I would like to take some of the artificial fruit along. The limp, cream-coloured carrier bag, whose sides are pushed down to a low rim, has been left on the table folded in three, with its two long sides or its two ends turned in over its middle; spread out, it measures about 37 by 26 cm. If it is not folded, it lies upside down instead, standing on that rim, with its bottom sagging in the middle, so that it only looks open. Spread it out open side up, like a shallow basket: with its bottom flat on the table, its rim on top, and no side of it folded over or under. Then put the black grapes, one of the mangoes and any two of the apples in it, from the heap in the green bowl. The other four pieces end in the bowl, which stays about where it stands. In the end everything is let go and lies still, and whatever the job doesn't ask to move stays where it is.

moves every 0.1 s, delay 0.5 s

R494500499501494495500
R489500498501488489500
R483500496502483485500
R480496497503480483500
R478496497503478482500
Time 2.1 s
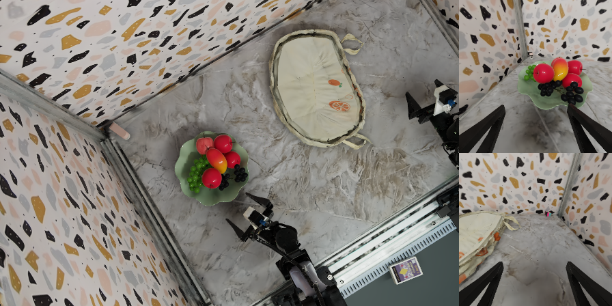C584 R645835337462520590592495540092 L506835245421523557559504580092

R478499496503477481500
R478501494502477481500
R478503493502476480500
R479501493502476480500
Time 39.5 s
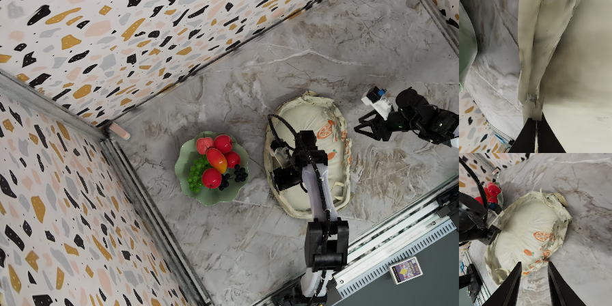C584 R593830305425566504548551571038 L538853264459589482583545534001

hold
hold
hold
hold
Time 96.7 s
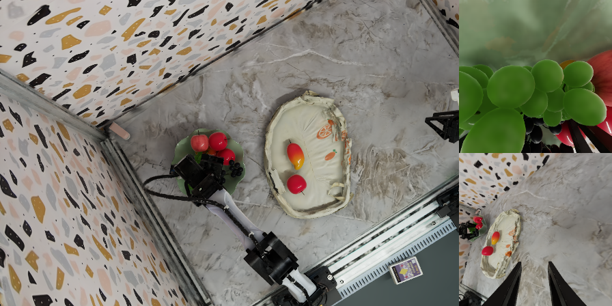C584 R643820309435564542576551540038 L486848275506595531520468593081

L501499498499500500495
L501499498500500500506
hold
hold
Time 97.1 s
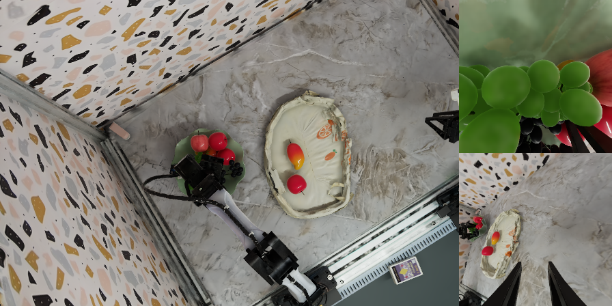C584 R643820309435564542576551540038 L486848274506595531520468593077

hold
hold
L502493495
L504486490
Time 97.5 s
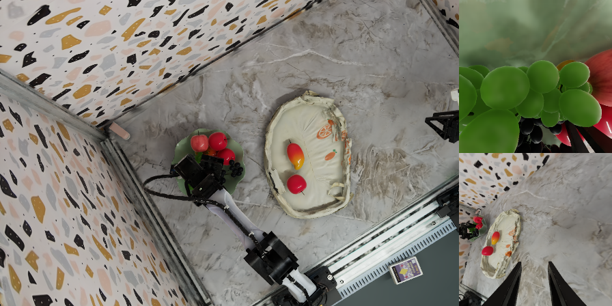C584 R643820309435564542576551540038 L486848274506595531520468593076

L506480487
L506475485
L505471488
L505468491503501502500
L509466496504501502500
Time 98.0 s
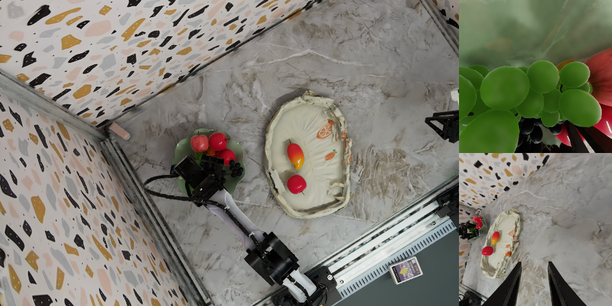C584 R643820309435564542576551540038 L487848274506595531520468593076

L513466500504501503500
L518466502504501503500
L521467504504500503500
L515474507505500502500
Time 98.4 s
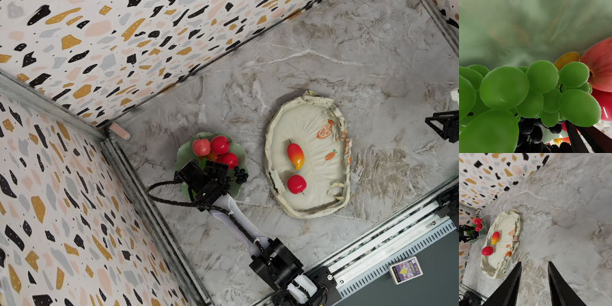C584 R643820309435564542576551540038 L491844268509596527518472594076

L506481507505500502500
L498488507505499502500
L495490506504499502500
L495489507505499502500
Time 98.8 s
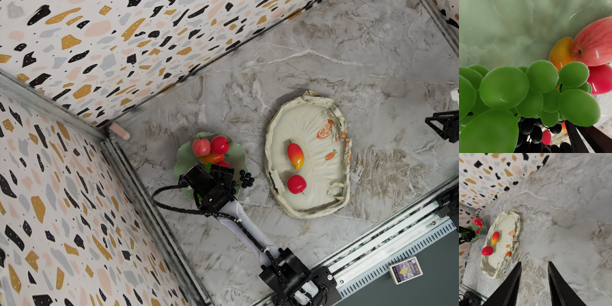C584 R643820309435564542576551540038 L496836265508596527519472594076

L494489508505499503500
L494489508505500503500
L494489508505500503500
L494491507504500503500
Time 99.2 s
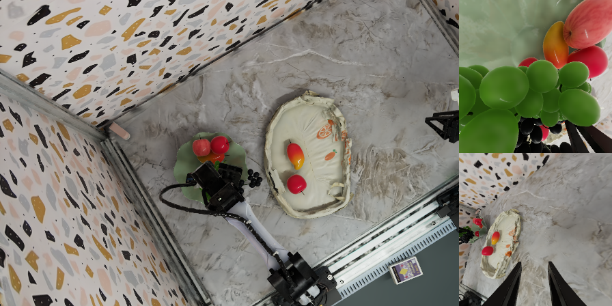C584 R643820309435564542576551540038 L500834265509596526520473594076

L495493505503500502500
L497495504
L498498502
hold
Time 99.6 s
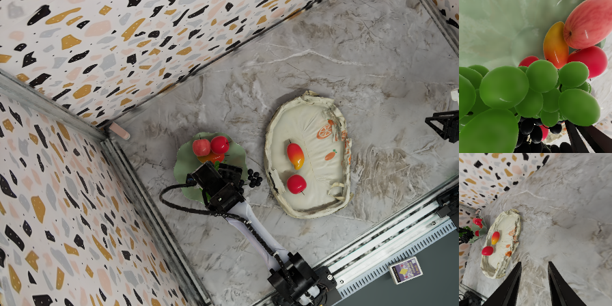C584 R643820309435564542576551540038 L499833266508596527520472594076

hold
hold
hold
L514499506500506499500
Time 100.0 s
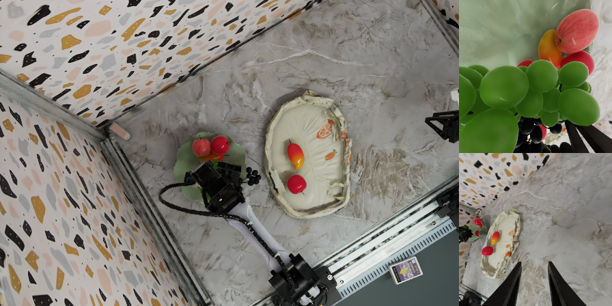C584 R643820309435564542576551540038 L498831267506595530520470593076

L528496511500511499500
L534495513500514500500
L543494516500517500500
L545493515500519500500
L540495512499517499500
L541497511498518499500
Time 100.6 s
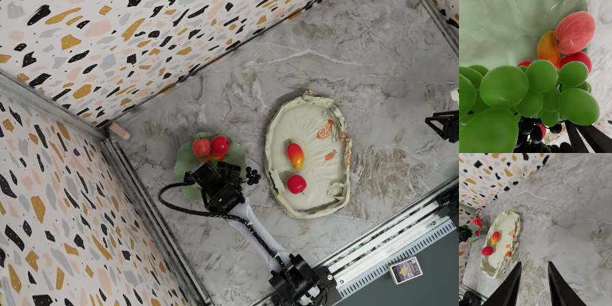C584 R643820309435564542576551540038 L499831268506595530521469593076

L542497513498518499500
L539499511498517499500
L542502512498519499500
L542506512497520499500
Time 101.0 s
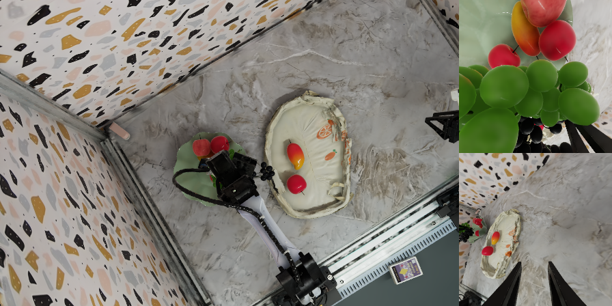C584 R643820309435564542576551540038 L512829274511595530537468587076

L539508512496519499500
L540512514496519499500
L542516514495520498500
L539518511494519498500
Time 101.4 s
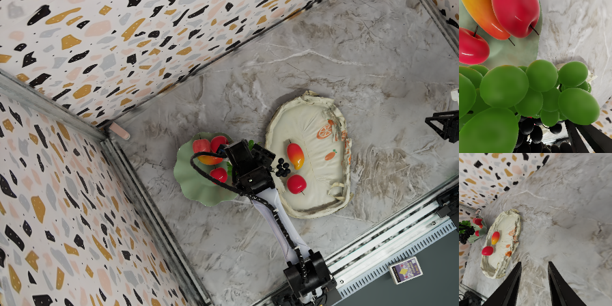C584 R643820309435564542576551540038 L524826279515594529551467580076

L540517512494519498500
L541517512495520499500
L539516510495519499500
L542517511495520499500
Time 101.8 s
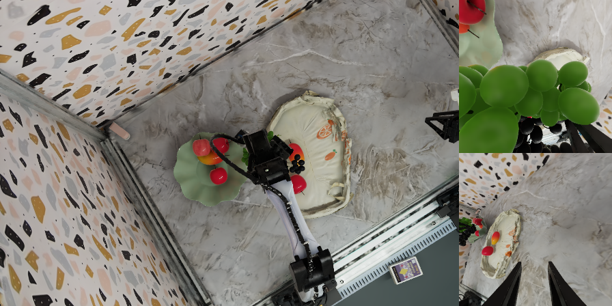C584 R643820309435564542576551540038 L535824284519594528565467569076

L542517511494520499500
L538518510494519499500
L540521509494521499500
L541525508493522499500
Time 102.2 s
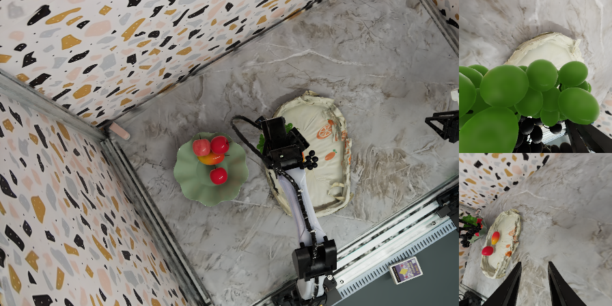C584 R643820309435564542576551540038 L547825289524594524576467556076

L534525504493519499500
L530535501493516499500
L525541497493512499500
L519539498494509500500
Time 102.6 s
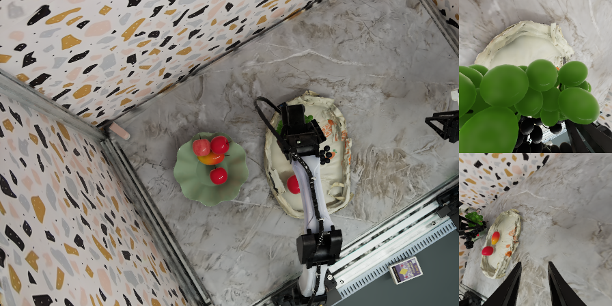C584 R643820309435564542576551540038 L558826295527594520585467541076

L514542498494508500500
L511542498495507500500
L510542497495507500500
L509540496495506500500
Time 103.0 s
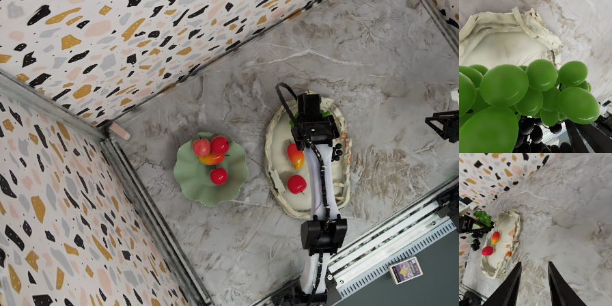C584 R643820309435564542576551540038 L568830298530594514591467527076

L509536497495505500500
L508533496495504499500
L507532495495504499500
L507533493495504499500
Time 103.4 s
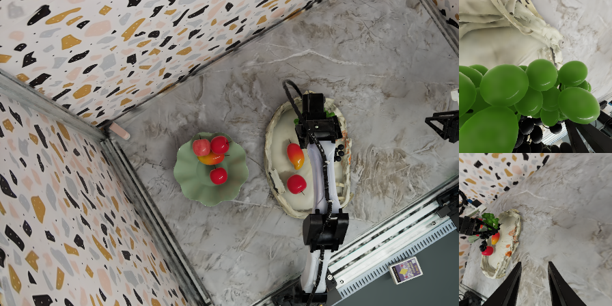C584 R643820309435564542576551540038 L570836299530595512592468523076

L507533493494504500500
L507533492494503500500
L507529493495503500500
L506526492495503500500
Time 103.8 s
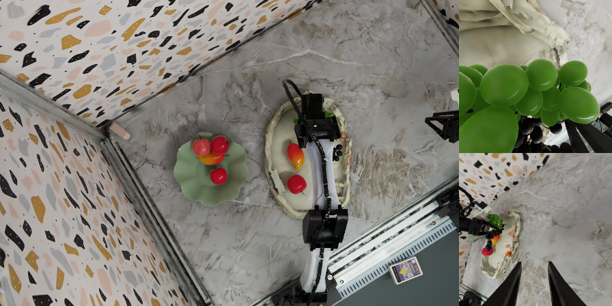C584 R643820309435564542576551540038 L570840300530594512592467522076

L506523492495503500515
L505521493495503500515
L505521492494503500511
L505521490494503500500
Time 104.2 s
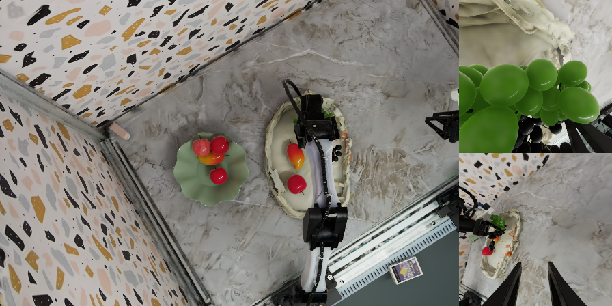C584 R643820309435564542576551540038 L571843300531594512592467522076

L505520491494503500500
L504516492495502500500
L502509495497501500500
L500502497
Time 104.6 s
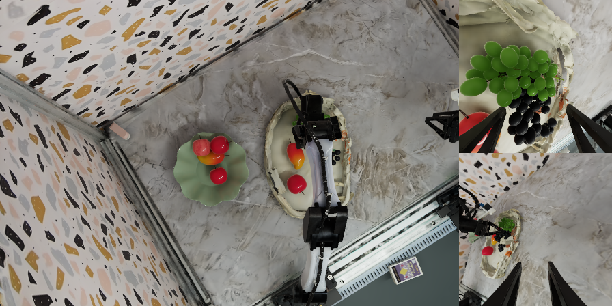C584 R643820309435564542576551540038 L571844301531594513592467521089

hold
hold
hold
hold
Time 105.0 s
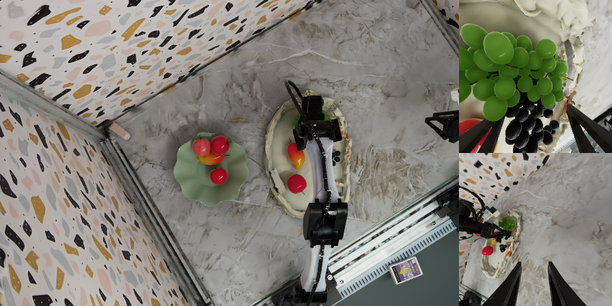C584 R643820309435564542576551540038 L572849299531595508593468520090

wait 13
L493477499
L487456496
L485450497500496500500
L482454495499492501500
L484473495497485501500
L488485497497479502500
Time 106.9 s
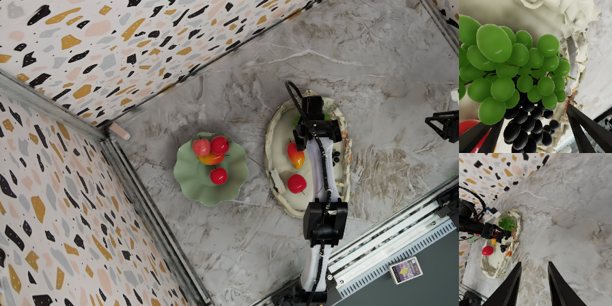C584 R643820309435564542576551540038 L572848298531595507593468520090

L490492501498475503496
L490494505499472505500
L490494510501471505495
L490494512502470506500
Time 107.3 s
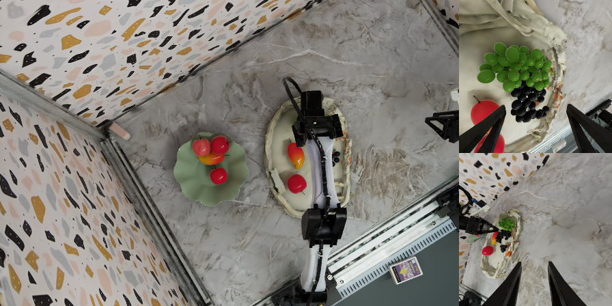C584 R643820309435564542576551540038 L569836300531595509592468524090

L490495512502470506495
L491494513503470506500
L490494513503470506495
L489494512503470506500
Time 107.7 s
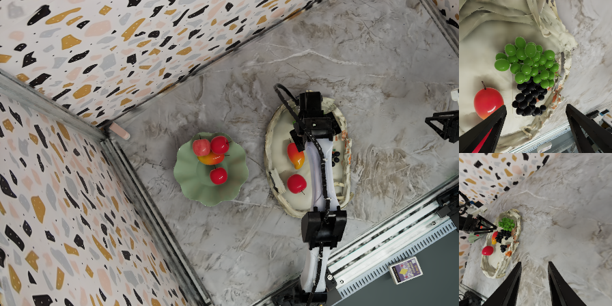C584 R643820309435564542576551540038 L567836301526596512584471546087

L488493512503470506500
L488494512503469506500
L488494513503470506495
L488494514503471507495
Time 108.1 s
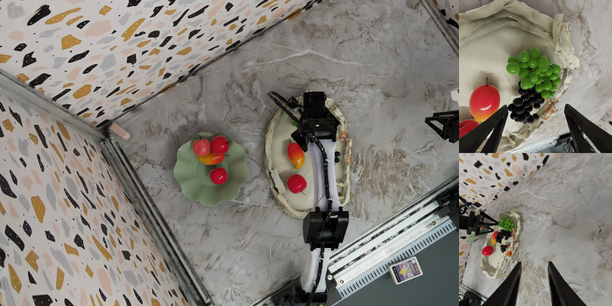C584 R643820309435564542576551540038 L567837304519597516570475567082

L489497512502477506500
L488505509500477506500
L488513505497476505500
L488514503496479505500
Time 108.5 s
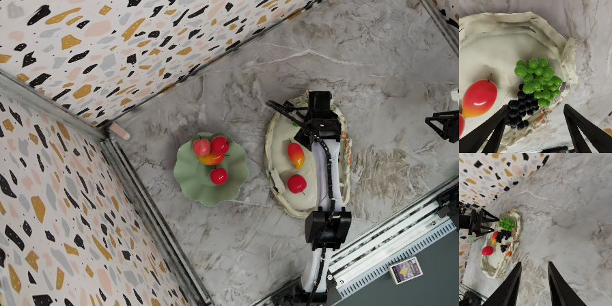C584 R643820309435564542576551540038 L566837307510598520551478583080

L490511501497485505500
L491508499498491504500
L492507498498494504500
L493507498498496504500
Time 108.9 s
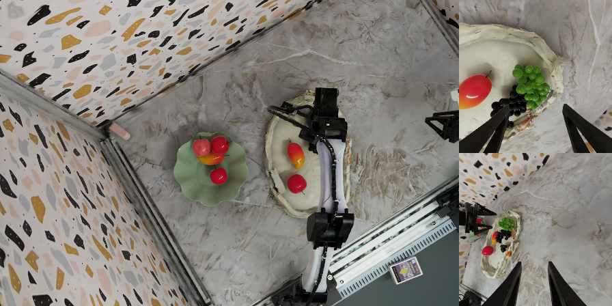C584 R643820309435564542576551540038 L565833312502597525533476591078

L494507498498497504500
L493507499498497504500
L495507499499498503500
L497506499
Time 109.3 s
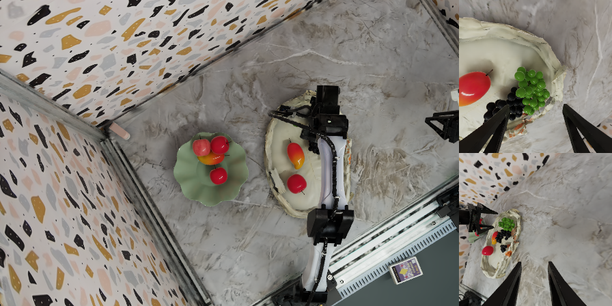C584 R643820309435564542576551540038 L564835313499597524524477594078

L498504500
L499503500
L500502500
L501502500
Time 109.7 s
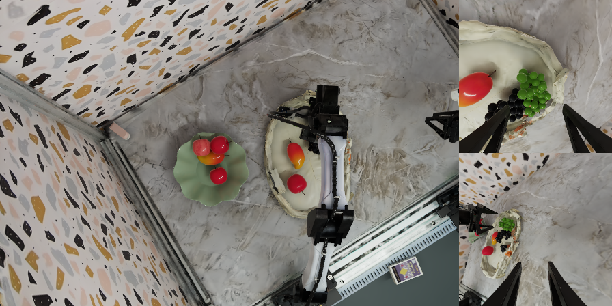C584 R643820309435564542576551540038 L563835312496597523523478595078

hold
hold
hold
hold
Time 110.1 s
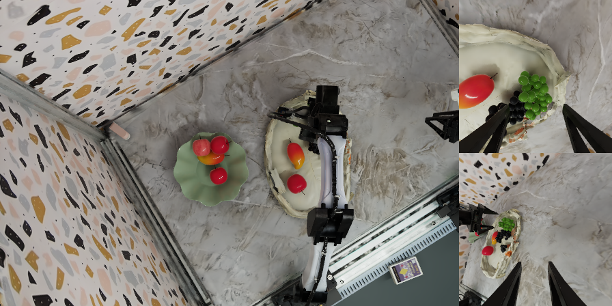C584 R643820309435564542576551540038 L562836312495597523522479595078

hold
L499509502500500500495
L498517505500500500495
L497521506500500500493
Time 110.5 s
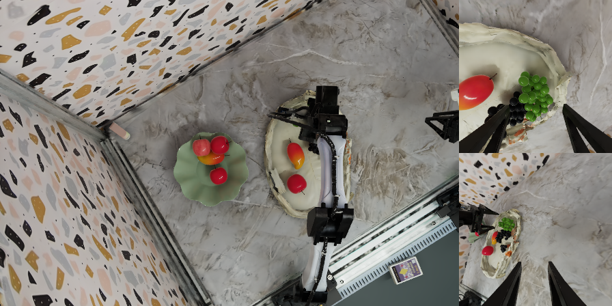C584 R643820309435564542576551540038 L562837312495597523522479595078

L497521508500500500494
L498519507
L499517506
L499514504
L499513504
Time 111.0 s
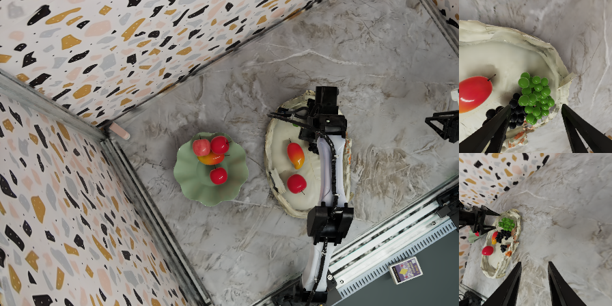C584 R643820309435564542576551540038 L562840313495597522522479595073

L499513504
L499514504
L499514503
L498511502
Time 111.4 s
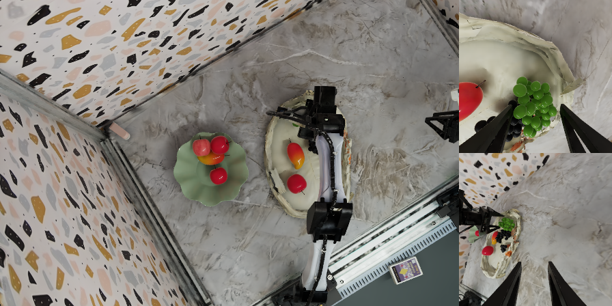C584 R643820309435564542576551540038 L562844314495597522522479595070

L499508501
L498505500499501500495
L498505500499501500495
L498505500499501500492
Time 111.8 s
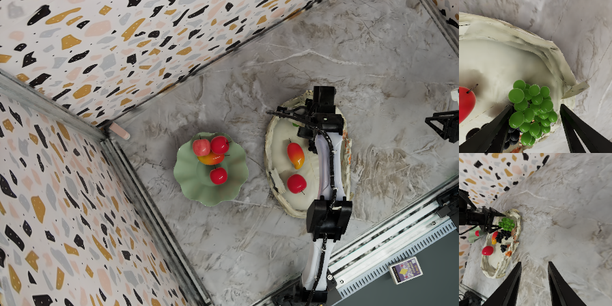C584 R643820309435564542576551540038 L562847315495597523522479595070

L499505499499501500492
L499504499499501500492
L499503500499500500492
L499502500500500500492
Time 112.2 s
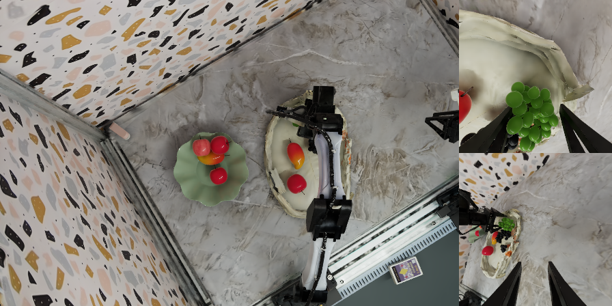C584 R643820309435564542576551540038 L562848316495597523522479595066

L499501500500500499492
L499500501500500499492
L499499500500500499492
L499499500500500500492
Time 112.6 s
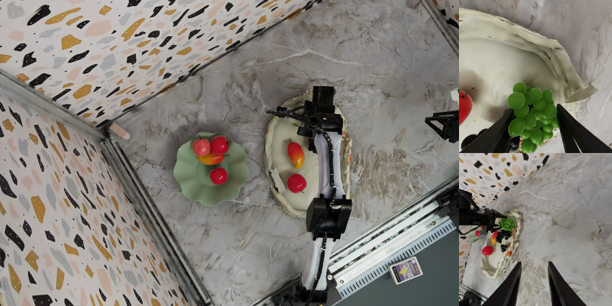C584 R643820309435564542576551540038 L562849315495597522523479595056

L499500500500500500495
L499500500500500500506
hold
hold
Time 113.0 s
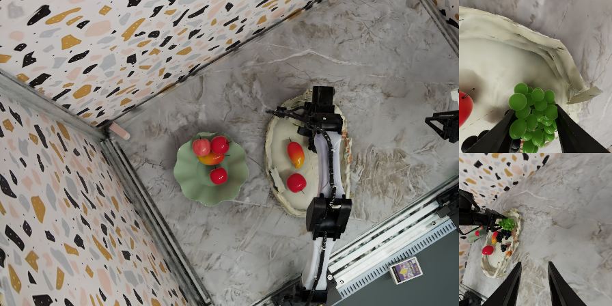C584 R643820309435564542576551540038 L562849315495597522523480595052

hold
hold
L499487501501500500500
L498474501
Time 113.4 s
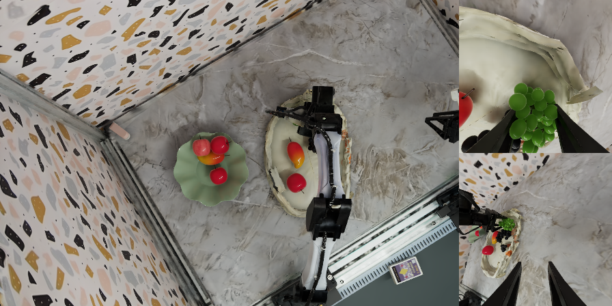C584 R643820309435564542576551540038 L562849315495597522523479595052

L495458498503500500500
L494446494505500500500
L491441485505500500500
L488429481507500500500
L479430479506504501500
L472443475503507503500
L471462474499509504500
